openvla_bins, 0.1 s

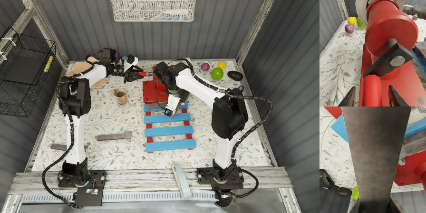R 105 -47 880, 30 23 93, -85 -37 36, 24. L -101 -176 973, 95 8 31, 8 88 -46, 43. Camera 863, -1 -54 -84

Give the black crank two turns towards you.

128 128 128 128 128 128 0 128 128 128 128 128 128 110
